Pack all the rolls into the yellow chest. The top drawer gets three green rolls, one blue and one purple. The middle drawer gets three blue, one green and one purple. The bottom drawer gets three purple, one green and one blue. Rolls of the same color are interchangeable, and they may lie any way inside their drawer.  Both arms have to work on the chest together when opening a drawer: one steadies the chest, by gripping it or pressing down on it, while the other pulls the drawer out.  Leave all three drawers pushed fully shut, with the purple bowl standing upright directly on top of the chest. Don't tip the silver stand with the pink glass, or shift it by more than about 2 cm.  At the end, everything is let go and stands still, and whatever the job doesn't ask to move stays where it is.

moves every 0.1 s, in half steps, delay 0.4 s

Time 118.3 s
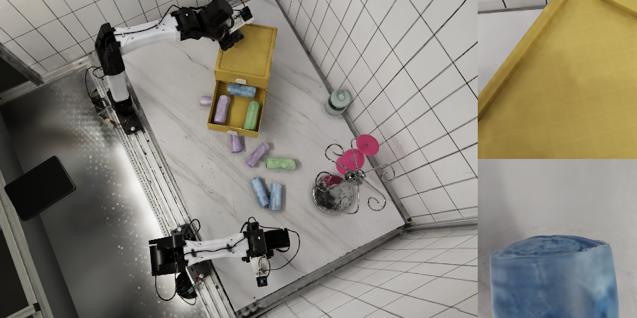C576 R515825251511598482405505469035 L503791428564572527539501408000

R488464660515400497490 L494518495496500507500
R487470662515398497490 L494518495496500507500
R486474664514396494490 L493516496496500507500
R489470667517394489490 L493516496496500507500
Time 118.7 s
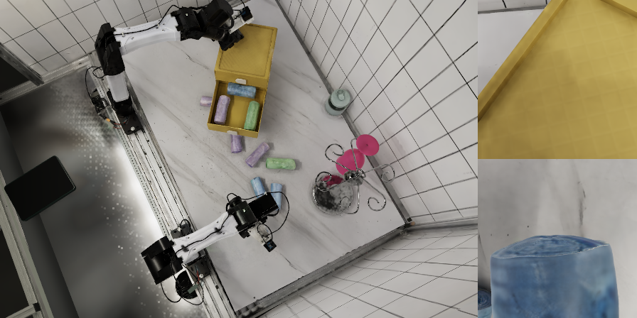C576 R512820272517598496429509430035 L503791428564572527539501408000

R490468673520392483490 L494518495496500507500
R491466675524392479490 L493518496496500507500
R492466678525390477490 L493516496496500507500
R491466680526390475490 L494518495496500507500
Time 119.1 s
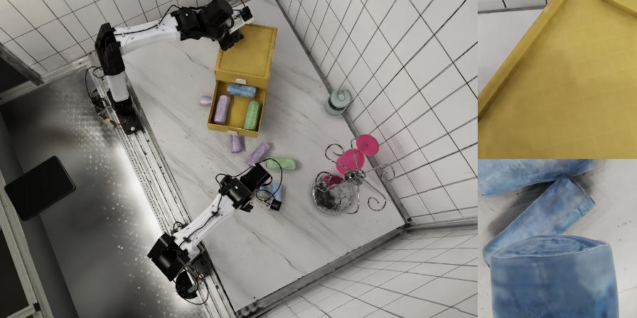C576 R509813299516598514480517404035 L503791428564572527539501408000

R489464683527388473490 L493518496496500507500
R484464685527386473490 L493518496496500507500
R481464683529386474490 L494518495496500507500
R476464683529384474490 L494518495496500507500
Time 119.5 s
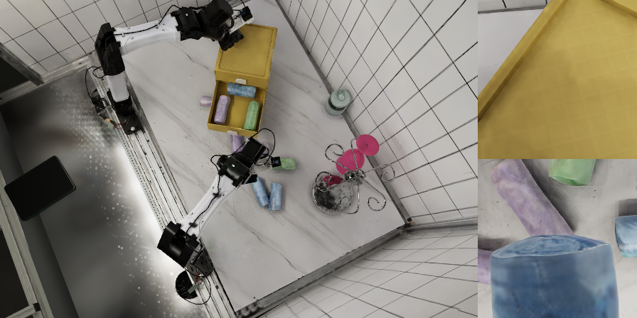C576 R508807321514595529526525407035 L503791428564572527539501408000

R470480669523386478490 L493518496496500507500
R465496657519388480490 L493518496496500507500
R462554597496418494490 L493518496496500507500
R458606542476448508490 L494518495496500507500
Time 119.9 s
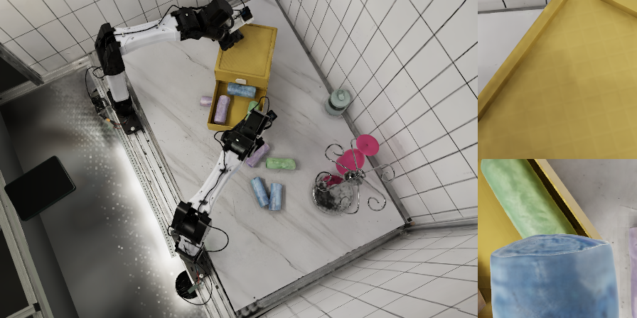C576 R508800348505589546573528438035 L503791428564572527539501408000

R457644496458472517490 L494518495496500507500
R465648489455486517490 L493518496496500507500
R473620495466490514490 L494518495496500507500
R479590498477494511490 L494518495496500507500
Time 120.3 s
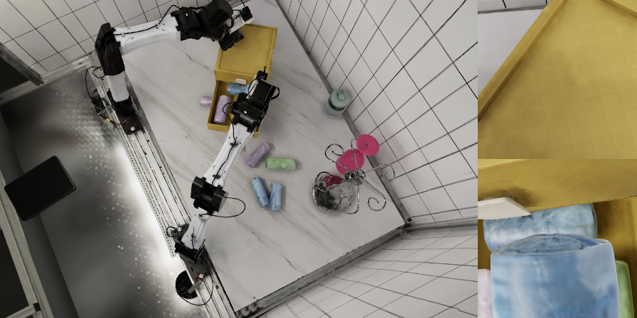C576 R507798371492585552595522479035 L503791428564572527539501408000

R483552503488496505490 L494518495496500507500
R487530507495496504490 L493518496498500508500
R488530510496496503490 L493518496498498508500
R488528510 L493518496498498508500
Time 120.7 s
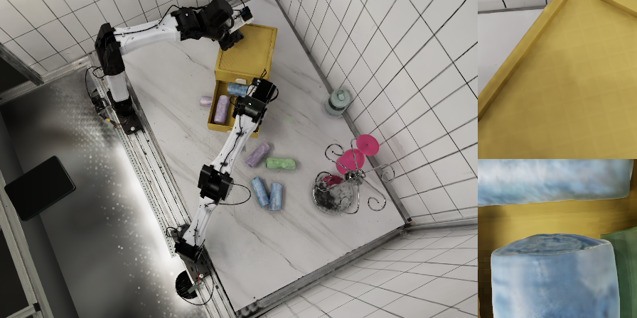C576 R504817369481593532595526481035 L503791428564572527539501408000

R489530512 L493518496498498508500
R489530512 L493518496498498508500
R492526512 L493518496498498508500
R494520508 L493518496498498508500
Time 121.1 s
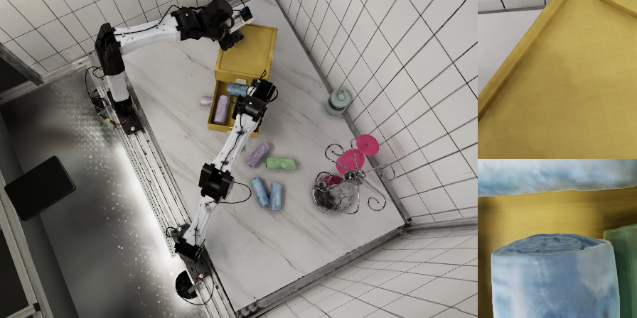C576 R503819368480593530595526481035 L503791428564572527538501408000

R499508506 L493518496498500508500
R502498505 L493518496498500508500
R501496503 L493518496498498508500
L493518496498498508500
